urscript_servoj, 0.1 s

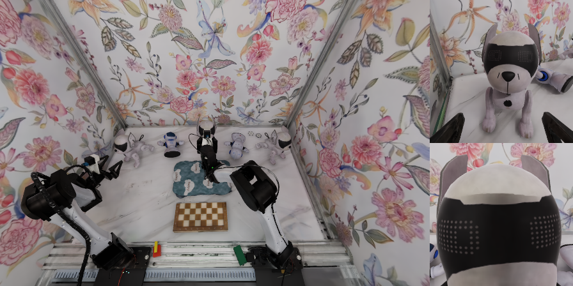R joints 39 128 75 50 35 4, 519 -14 160, 100 5 -4, 4 -100 -5, 60. L joints 43 122 41 78 64 1, 402 469 113, 93 -36 -1, -36 -93 1, 91. Camera -52 -59 796, 64 0 -77, 0 -100 0
servoj([0.6744, 2.2335, 1.3104, 0.8754, 0.6189, 0.0629]) # right
rq_move(98) # right
servoj([0.7463, 2.1277, 0.7192, 1.3700, 1.1115, 0.0139]) # left
rq_move(14) # left

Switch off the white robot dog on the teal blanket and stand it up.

servoj([0.6919, 2.3340, 1.3724, 0.8877, 0.6503, 0.0141]) # right
rq_move(204) # right
servoj([0.7524, 2.1507, 0.7253, 1.3754, 1.1260, 0.0286]) # left
rq_move(17) # left
